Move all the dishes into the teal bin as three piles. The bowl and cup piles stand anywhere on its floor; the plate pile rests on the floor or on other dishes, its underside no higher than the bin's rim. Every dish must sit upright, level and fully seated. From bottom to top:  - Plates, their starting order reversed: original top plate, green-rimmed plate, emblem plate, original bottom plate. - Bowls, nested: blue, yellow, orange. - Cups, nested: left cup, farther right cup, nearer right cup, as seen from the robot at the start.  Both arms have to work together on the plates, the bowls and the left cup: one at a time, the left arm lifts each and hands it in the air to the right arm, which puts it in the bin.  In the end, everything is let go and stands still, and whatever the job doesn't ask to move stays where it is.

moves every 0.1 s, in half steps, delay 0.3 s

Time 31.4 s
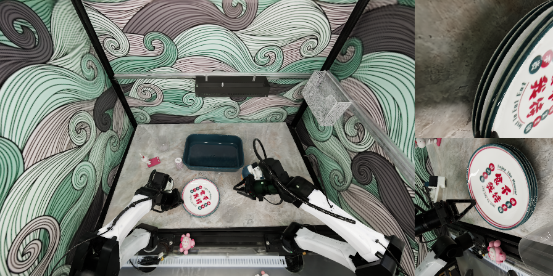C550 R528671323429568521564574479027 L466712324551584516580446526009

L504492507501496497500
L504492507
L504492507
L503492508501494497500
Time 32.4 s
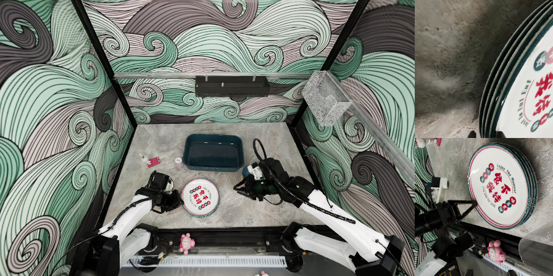C550 R528671323429568521564574479027 L466713323551585514581447527018

L501492509
L500494507
L501494509
L500494507
L500494507
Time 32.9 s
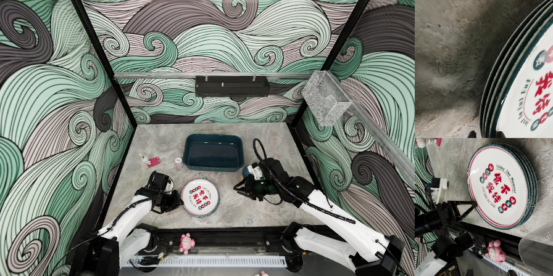C550 R528671323429568521564574479027 L466713322551585514581448527018

L500496507
L500496507
L502496506
L502496506
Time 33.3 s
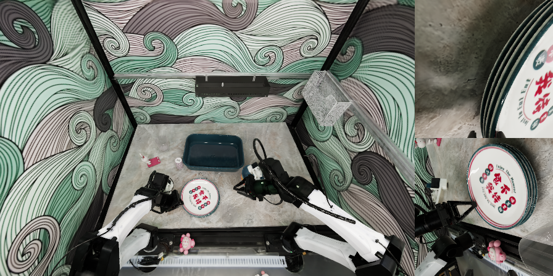C550 R528671323429568521564574479027 L465713322550585513581448528017

L502496506
L502496506
L502498506
L503498505
L503498505
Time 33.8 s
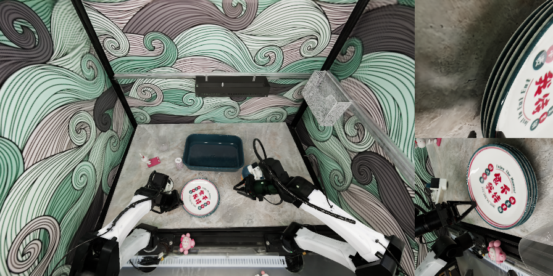C550 R528671323429568521564574479027 L465713322550585514581448527017

L502498503
L502498503
L502498503
L502498503
L502498503
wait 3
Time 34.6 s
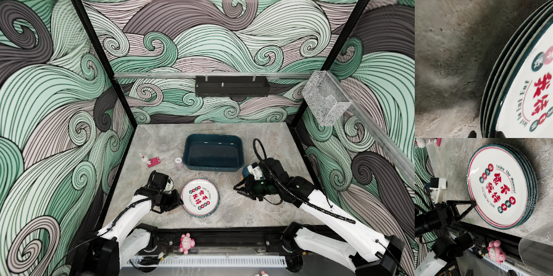C550 R528671323429568521564574479027 L465713323550585515581448527017

hold
L499496498
L499494498
L498496497
L498498494
L499500491497502499482
L499500491497502499482
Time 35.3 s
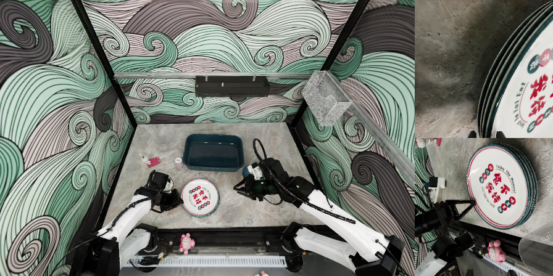C550 R528671323429568521564574479027 L465712323550585515581447527017

L499500491497502499493
L499502491497502499493
L500502493497502499493
L500502493
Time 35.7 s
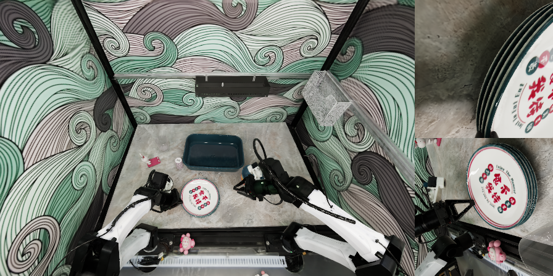C550 R528671323429568521564574479027 L465712324550585516580447527007

L501502494
L501502494
L501502494
L501502494
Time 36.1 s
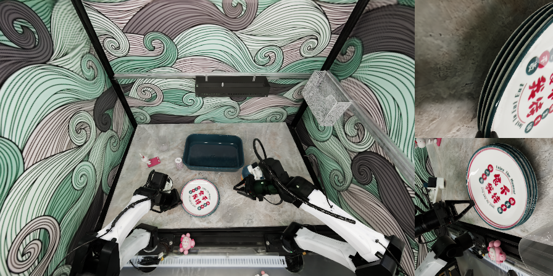C550 R528671323429568521564574479027 L465712324551585516580447527007

L501502494
L501502497
L501502497
L501502497
hold
L501502497
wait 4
L499502498500500500514
L499502498500500500506
hold
L501500504
L500500507
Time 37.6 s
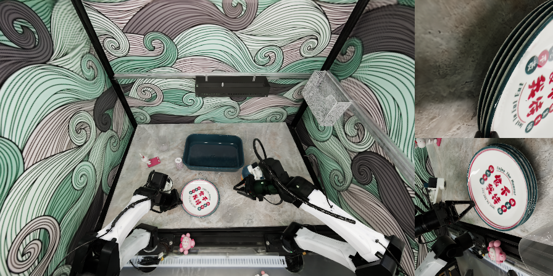C550 R528671323429568521564574479027 L465712323551585515580447527008

L500500507
L500498507
L500496507
L501494504
L501494504
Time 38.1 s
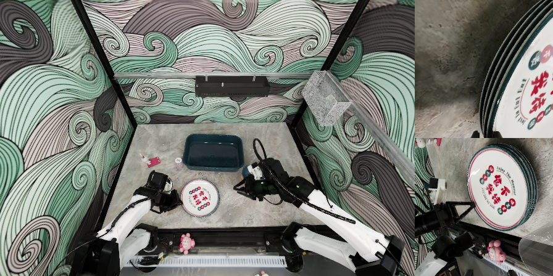C550 R528671323429568521564574479027 L465712322551585514581447526013

L501494504
L499496503
L499496503
L499496503
L499496503
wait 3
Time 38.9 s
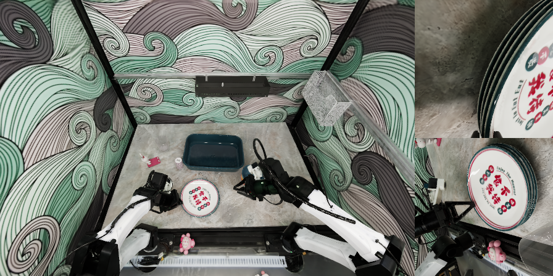C550 R528671323429568521564574479027 L465711323551585515581447526013

hold
L499498503500500500487
L499498503501500502487
L498500501501500502495
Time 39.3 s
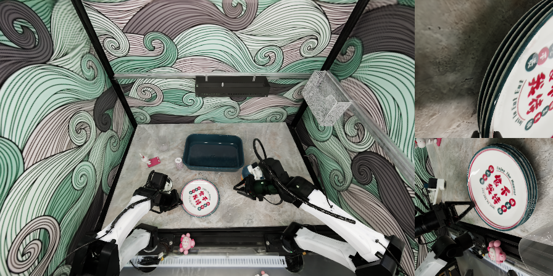C550 R528671323429568521564574479027 L465711323551585515580447527013

L497502499499502503495
L497502499499502503495
hold
hold
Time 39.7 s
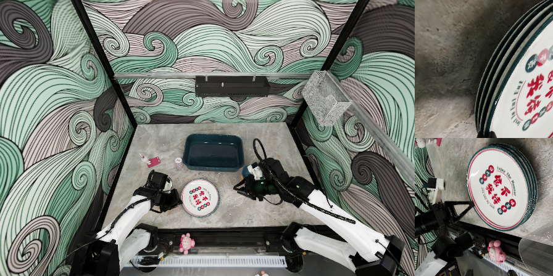C550 R528671323429568521564574479027 L465711323552584515580446527005

hold
L497502499
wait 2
L498502497
L498502497
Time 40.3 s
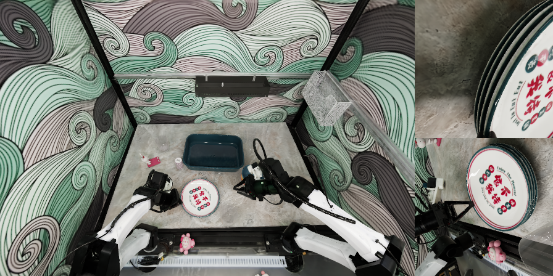C550 R528671323429568521564574479027 L465711323551584515580446527005

L499502496
L499502496
L499502496
L498502497
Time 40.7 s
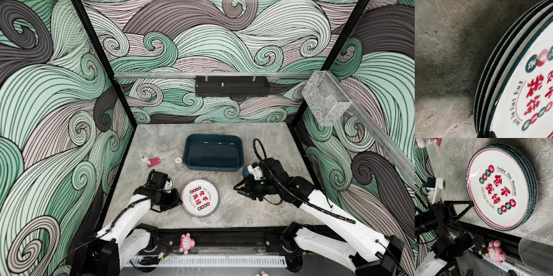C550 R528671323429568521564574479027 L465711323551584515580446526005

L499502496
L499502496
L499502496
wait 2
R494508499 L499494498
R487516499 L499486498
R476536496 L500466500501500497496
R466554496 L500448500
R470550498 L504430502503500493496
R474532505 L506424506503498491496
R482514509504506502500 L510424512504496488496
R487508509504504502500 L512440514504496488496
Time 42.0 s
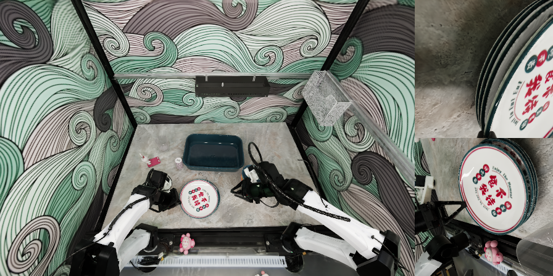C550 R525675321430568519565573480027 L464708322549586514582449526004

R493510504 L513446516506496487496
R497510502 L513450516506496487496
R498510501 L515448519507496486496
R498508501 L517448522509496485496
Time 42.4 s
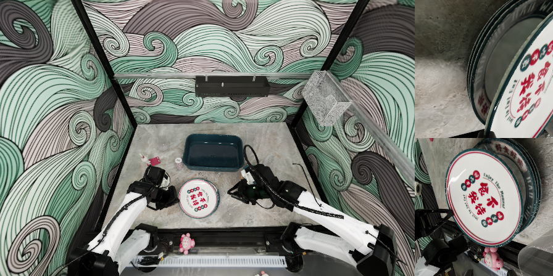C550 R522679321430568520565573480027 L463700321549587512583450526004

R500508500 L517450522509496485496
R499508498 L517456522509494485496
R499506498 L517456522509494485496
L519456521511496483496
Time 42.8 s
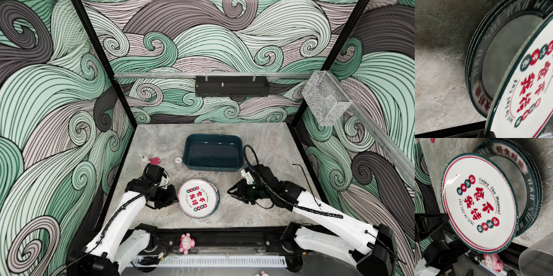C550 R522679322430568521565574480027 L463696320548587511583451526004

L518454524511494483496
L518458524511494483496
L518464524510496482496
L520468523508496483496
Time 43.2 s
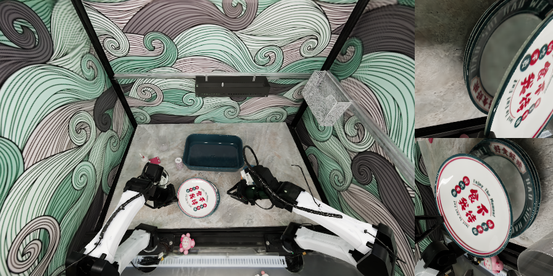C550 R522680322430568521565573479027 L463694320548587511583451526004

L520468523509496485496
L523468524511496483496
L521470525511496483496
L520474523509496485496
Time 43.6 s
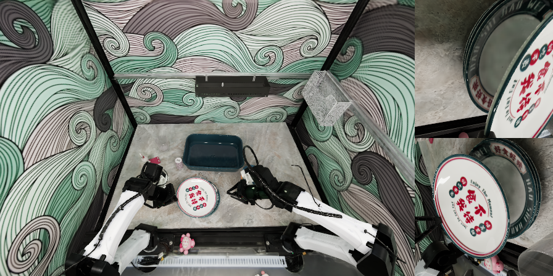C550 R522680322430568521565573479027 L462693320548587511583451527004

L515480519507496488496
L510486515505496492496
L505494508
L501498504
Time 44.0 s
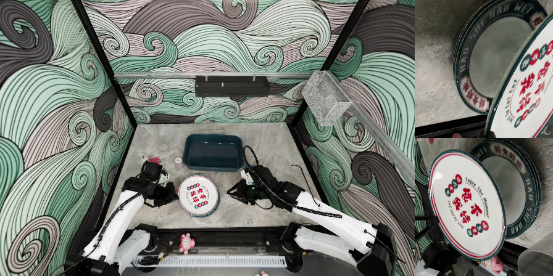C550 R522680322430568521565573479027 L464690322552585513581447526004

hold
hold
hold
hold
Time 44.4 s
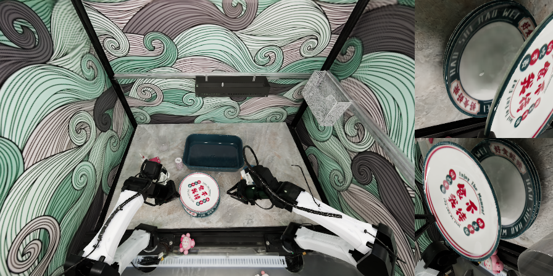C550 R522680322430568521565573479027 L465689323554583516578444526004

R494510502499500503500
R487520502500500507500
R472538504502500513500
R462542508503500519500
R462524511504502521500
R460508516505502523500
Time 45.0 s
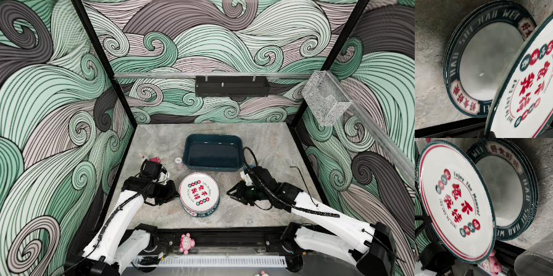C550 R521683321430568521565573479027 L465689323554583516578444526004

R459494517509502525500
R462500515508500523500
R469502511506500520500
R475490509505500516500
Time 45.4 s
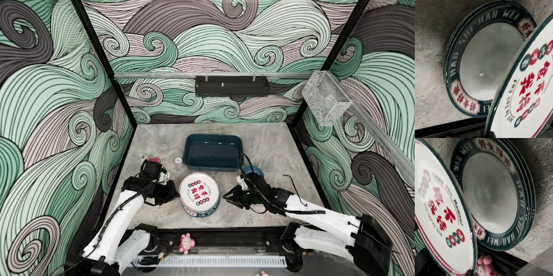C550 R518692322427565521561576477027 L465689323554583516578444526004

R475484509505498516500
R477486508506498513500
R477494505504498509500
R482494502503498508500
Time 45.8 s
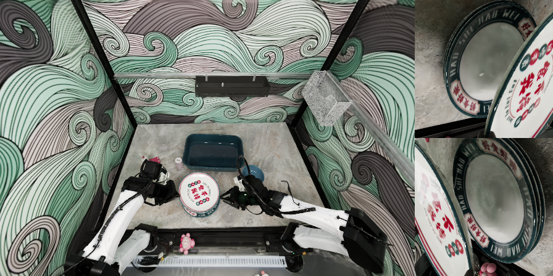C550 R514695323423560522557580478027 L465689323554583516578444526004

R482492505503500508500
R481492508502500506500
R483494506
R488492508
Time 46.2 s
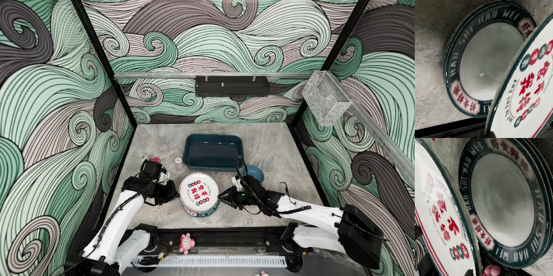C550 R512695323422558522555581479027 L465689323554583516578444526004

R491484508504502507500
R491482508504502507500
R493484507503502505500
R494486506
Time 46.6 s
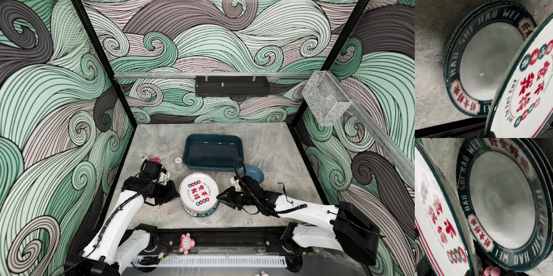C550 R511697323422558521555581479027 L465689323554583516579444526004

R494488506
R494488506
R495490503
R495490503
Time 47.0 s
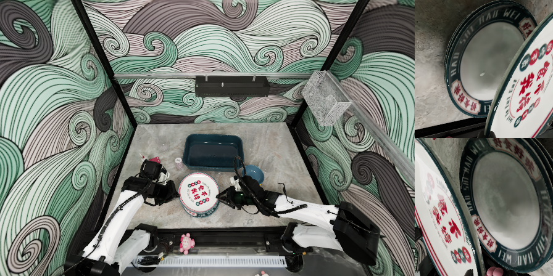C550 R510696323421557522554582479027 L465689323554583516579444526004

R497492502
R497492502
R497494502
R498496501
